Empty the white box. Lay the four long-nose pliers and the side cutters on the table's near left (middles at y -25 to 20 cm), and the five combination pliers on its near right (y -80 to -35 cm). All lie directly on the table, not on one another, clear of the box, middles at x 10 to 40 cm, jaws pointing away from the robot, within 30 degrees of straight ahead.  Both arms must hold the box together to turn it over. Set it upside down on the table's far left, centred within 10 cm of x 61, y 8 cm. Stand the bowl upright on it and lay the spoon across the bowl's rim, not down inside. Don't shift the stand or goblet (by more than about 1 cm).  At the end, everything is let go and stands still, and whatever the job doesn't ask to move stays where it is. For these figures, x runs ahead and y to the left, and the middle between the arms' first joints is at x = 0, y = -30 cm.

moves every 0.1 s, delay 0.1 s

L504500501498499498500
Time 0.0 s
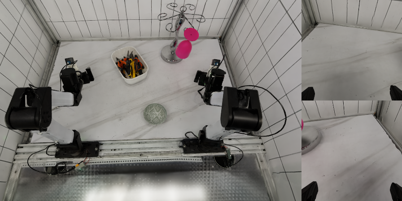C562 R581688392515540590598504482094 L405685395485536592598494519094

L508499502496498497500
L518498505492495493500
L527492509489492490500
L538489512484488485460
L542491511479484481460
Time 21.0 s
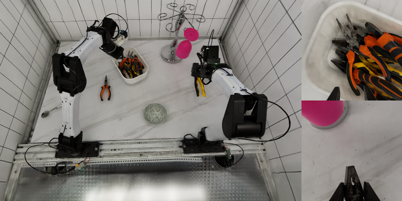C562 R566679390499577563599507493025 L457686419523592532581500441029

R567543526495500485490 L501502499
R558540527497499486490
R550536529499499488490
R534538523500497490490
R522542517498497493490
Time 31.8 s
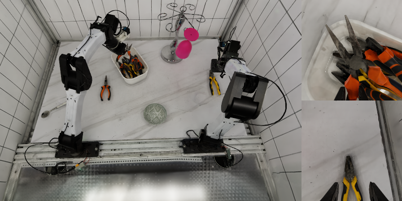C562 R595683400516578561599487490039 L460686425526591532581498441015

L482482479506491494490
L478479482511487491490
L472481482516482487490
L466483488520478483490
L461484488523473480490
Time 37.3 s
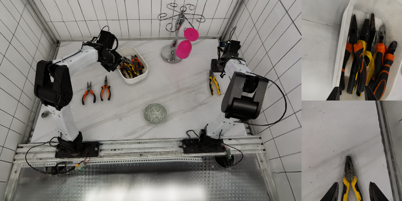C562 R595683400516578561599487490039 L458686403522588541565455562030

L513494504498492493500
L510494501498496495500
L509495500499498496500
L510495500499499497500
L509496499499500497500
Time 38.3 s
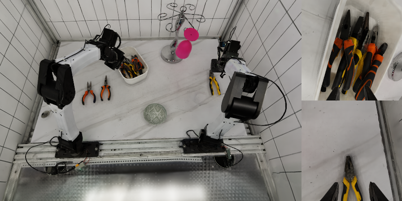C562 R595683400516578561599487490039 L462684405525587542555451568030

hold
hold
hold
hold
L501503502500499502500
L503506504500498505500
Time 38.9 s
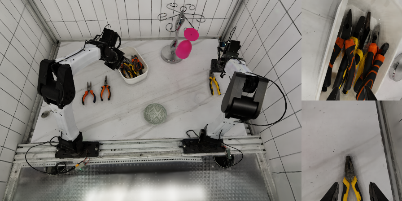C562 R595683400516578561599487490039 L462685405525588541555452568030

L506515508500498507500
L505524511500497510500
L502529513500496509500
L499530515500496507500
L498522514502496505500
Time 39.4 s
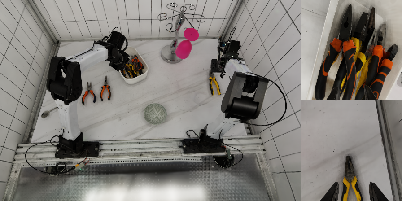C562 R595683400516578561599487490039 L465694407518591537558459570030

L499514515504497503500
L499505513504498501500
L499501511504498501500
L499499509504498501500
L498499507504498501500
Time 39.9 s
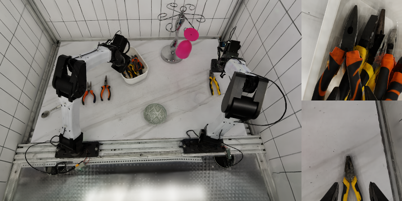C562 R595683400516578561599487490039 L466699410517591538558460571030

L497499506503498501500
L497500505503499502500
L497500505502499502500
L497500504
L498501503
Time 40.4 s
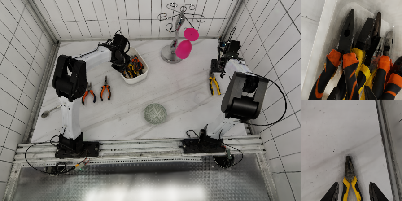C562 R595683400516578561599487490039 L465698411516590540558459571030

L499500502
hold
hold
hold
L500499500500500500470
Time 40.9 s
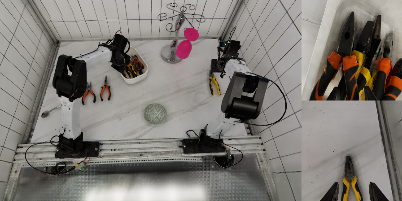C562 R595683400516578561599487490039 L465698411515590541558459571030

L500500500500500500470
L500500500500500500486
L500500500500500499485
L500498500499501503485
L500497500499502507490
L499494500497505516490
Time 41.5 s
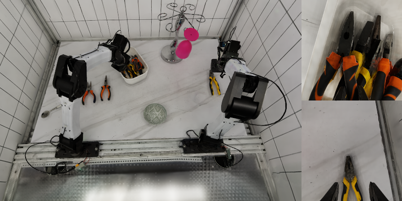C562 R595683400516578561599487490039 L465698412514591540558460571015

L498491497496508524490
L496484496499509532490
L493481494501510536490
L487477491506507538490
L481474492511504538490
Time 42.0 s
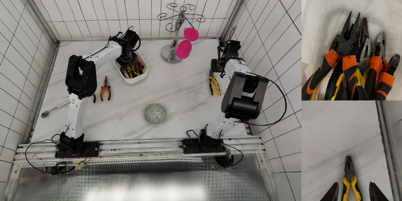C562 R595683400516578561599487490039 L469694414493591540573477565015

L478474494513501533490
L479472498513499527490
L480476500510499519490
L482479500507499513490
L485483499504499509490
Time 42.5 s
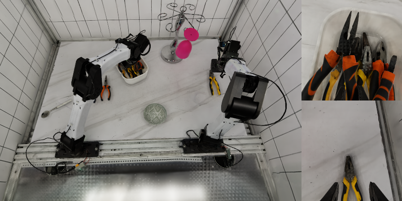C562 R595683400516578561599487490039 L466689413469580551579493561015

L488485498503499507490
L490486497502500506490
L491486497502500505490
L492487497502500505490
L493487497502500504490
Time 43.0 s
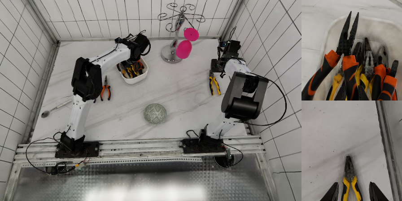C562 R595683400516578561599487490039 L465688413465578552579495561015

L495489498
L497489498
L499490499
L500494500
hold
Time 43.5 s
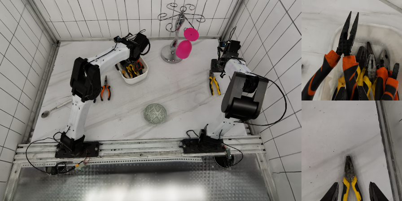C562 R595683400516578561599487490039 L463685413464576553579496561015

L501503500
L501504499
L501504500
L501503500
L501503500
L501503500
L501503500
L501503500
L501503500
L501503500
L500503500
L501502500
L501502500
L501502500
L500498499
L500494498500500501490
L497487491501503507490
L495480484503506512490
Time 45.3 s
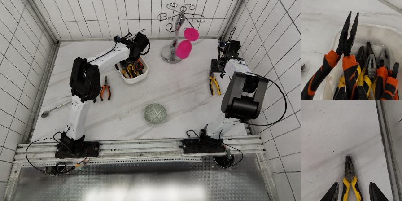C562 R595683400516578561599487490039 L463685412463576553580497560015

L488475472507510523490
L482468463511514531490
L479463459516517537490
L479461461519519540490
L480464465520517538490
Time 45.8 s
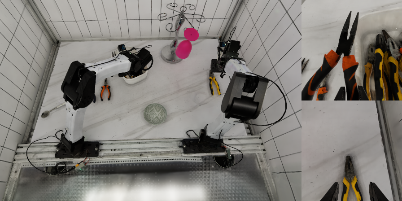C562 R595683400516578561599487490039 L459683395451562561586525545015

L481466470519515536490
L485469478518511528490
L488470483516507521490
L492473489513503512490
L494477492510500506490
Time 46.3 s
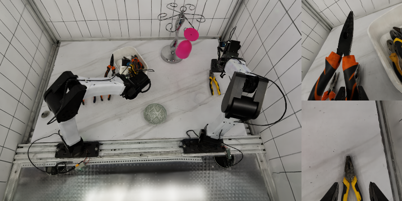C562 R595683400516578561599487490039 L453678381447533578579554530015

L493482491508499502490
L491487488506498501490
L487494477503498497490
L484500468500497494490
L477511452495496490490
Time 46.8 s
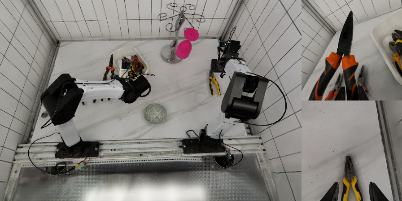C562 R595683400516578561599487490039 L452676375448531580579552532015

L474520441490494485490
L469530431485493481490
L467534426483492479490
L465537423481491478490
L466538423480490478490
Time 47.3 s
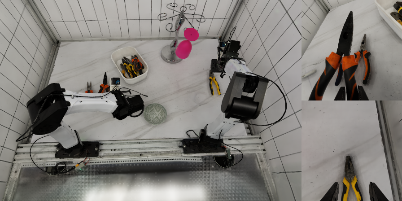C562 R595683400516578561599487490039 L445686350456552573589538527015

L470541431481490481490
L472542438482490484490
L477542455486490490490
L482541467489491493490
L489535481494492495490
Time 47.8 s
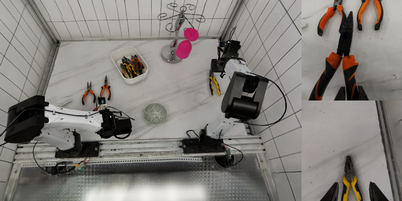C562 R595683400516578561599487490039 L438699330465571561593525526015

L494530489496495497490
L496521494497496499490
L496514496498497500490
L495508497498498501516
L492505497498498502516
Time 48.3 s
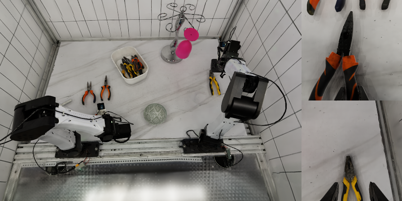C562 R595683400516578561599487490039 L439707327467575558594520529016

L490504496498498503514
L490504496498498503500
L490504496498498503500
L491503497498498503500
L493502497498499503500
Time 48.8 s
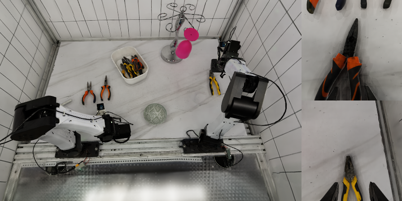C562 R595683400516578561599487490039 L438708327466574557593520529030

L495502497498499502500
L496498497
L498495497
L500484496
L502474495
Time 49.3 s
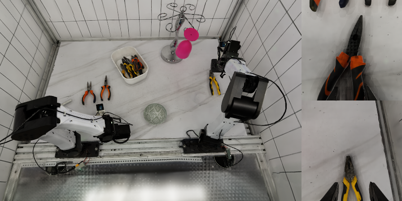C562 R595683400516578561599487490039 L437708326464575556593522530030

L506460497
L506450500
L507448511498501498500
L508450522497502497500
L514461539495504494500
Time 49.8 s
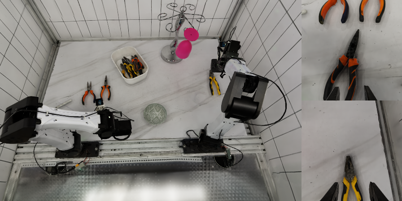C562 R595683400516578561599487490039 L441692329468577555593516532030

L522470551494507492500
L532479561493510489509
L543482568493513485509
L550485573494515482505
L553486576495515481500
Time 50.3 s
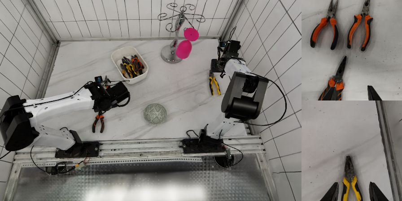C562 R595683400516578561599487490039 L445685348474585547594510533038

L554487577497515479500
L555486578498514478500
L553487578498513477500
L552487579499512477500
L551488578499511477500
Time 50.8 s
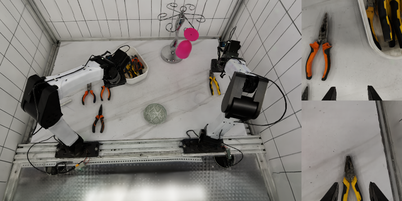C562 R595683400516578561599487490039 L458684376496592538597494525038

L549489576499511478500
L545490568499510480500
L539491559499509482500
L529492542499508486500
L522491530500507489500
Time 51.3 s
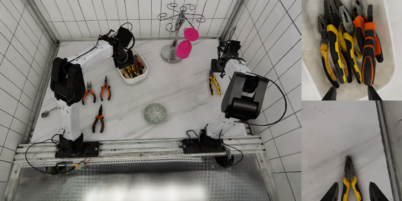C562 R595683400516578561599487490039 L473685404520593532594472520038

L514491517501506492500
L510490512503504494500
L507490510504503496500
L507490511505503497500
L506490512505503497500
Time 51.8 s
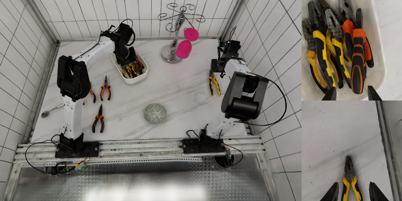C562 R595683400516578561599487490039 L475685406524593528593470519038

L507490513506503497500
L506492511505502497500
L504495509504501498500
L503497507503501498500
L502498505
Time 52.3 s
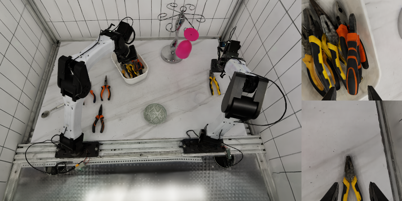C562 R595683400516578561599487490039 L476683408527591531593467516038

L501498503
L500499501
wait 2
L500505500499499500500
L501510502498500499500
L503522505497500499500
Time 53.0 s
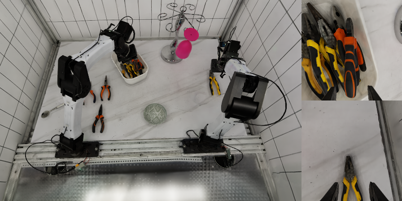C562 R595683400516578561599487490039 L477683409528590532593466515038

L505532508496500499500
L507531508
L508526507
L507512506
L506504505
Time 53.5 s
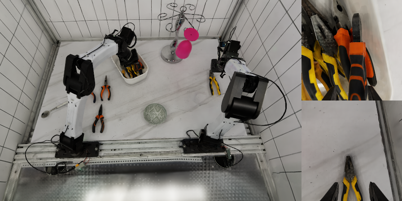C562 R595683400516578561599487490039 L478695412528592528593467516038

L505500502
L504499501
L503500500
L503500499
L503501498
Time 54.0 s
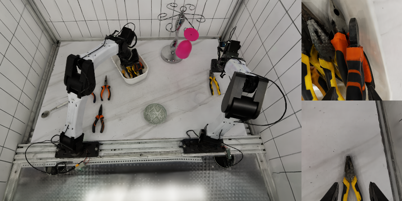C562 R595683400516578561599487490039 L479695413529591529593466516038

L502501498
L501501499
hold
L501500499500499499461
L502499499500499499461
L501500499500499500480
L500500500500500500480
L500498500500500501480
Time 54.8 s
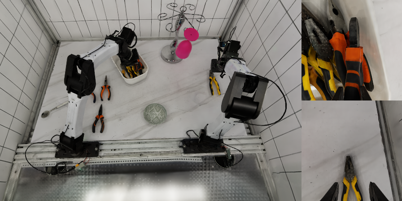C562 R595683400516578561599487490039 L479695413530591529592465517020

L500496500
L502488500
L504481500
L506469500
L508459500
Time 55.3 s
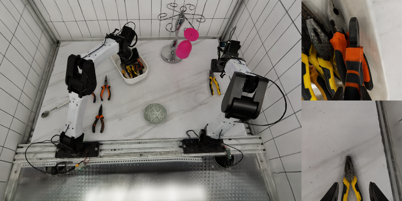C562 R595683400516578561599487490039 L479693413528592527592466518020

L510455500503500499490
L513454502505501497490
L514461504506501496490
L514469505507501495490
L513477505507501495490
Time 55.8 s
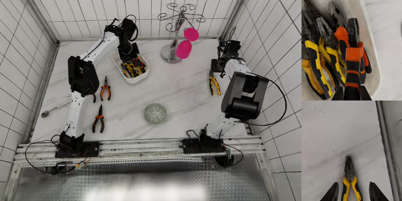C562 R595683400516578561599487490039 L478684412524594524593470520020

L512481506506501495490
L512481506507501495490
L512480506507501495490
L512480506507502495490
L512481506507502495490
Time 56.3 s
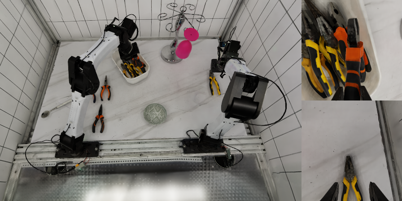C562 R595683400516578561599487490039 L479684411524594524593471520020

L512481506507502495490
L511482506506501495490
L509483505505501495490
L507484504504501496490
L503486502503501497490
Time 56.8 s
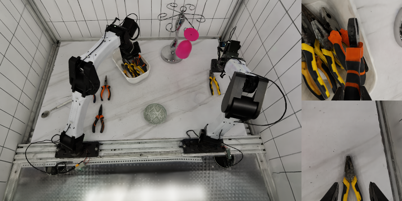C562 R595683400516578561599487490039 L483681414529591529592465516020

L494494498
L489501496497498502490
L489507496496498503490
L489512495495498504490
L491513495495499505490
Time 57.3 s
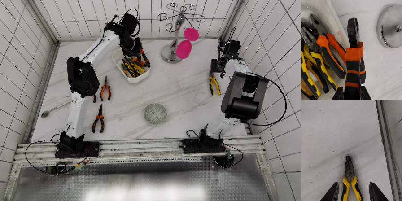C562 R595683400516578561599487490039 L485677414533589532591461514020

L491512495496499504490
L492511496496499504490
L494510498498499503490
L495509499498500503490
L497508500
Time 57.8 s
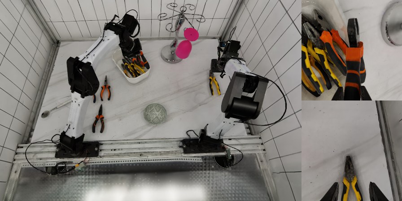C562 R595683400516578561599487490039 L483678413531590529592464516020

L498505501
L499505502
L500504502
L500504502
L501504502
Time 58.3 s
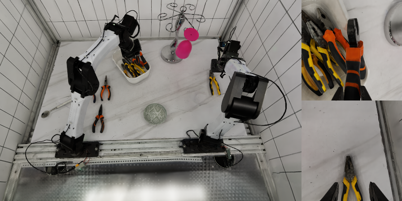C562 R595683400516578561599487490039 L483678412529591529592465516020

L501504502
L501504502
R492499500500498501500 L502499502500500497490
R485498500500496502500 L502493501500500494490
R468497495500491505500 L502479500501501487490
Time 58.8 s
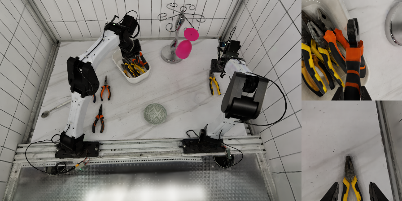C562 R594683400516578561599488490039 L482679413529591529592465516020

R452496489499487508500 L502465499501501480490
R435494477498483511492 L498450489502502476490
R426490469498481513492 L496434481505502473490
R421492464497481514500 L490435464507502476490
R419495462496482514500 L486443452508503479490
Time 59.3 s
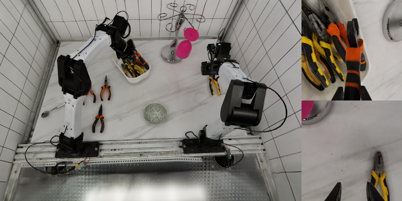C562 R575681394498579561600496509032 L477676409543587525586452519020

R418500468494483513500 L481460442507504485490
R418502475493484513500 L477472439506504488490
R420502489492486512500 L474482438507505491490
R421503500492488511500 L472488437507506492490
R424503516492490510500 L472492436507507493490
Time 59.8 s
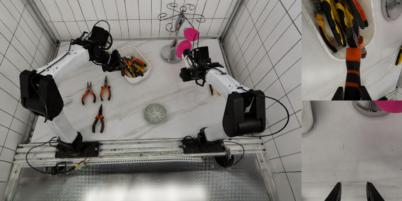C562 R539682385471581550593512535032 L463671380551582526581444518020

R425499528494491509500 L473495437507508494490
R428496539495492508500 L474500436507509495490
R430495544496492508500 L474504435506510495490
R432497546495492507500 L474508432504511495490
R435500545494492506500 L474511430503511496490
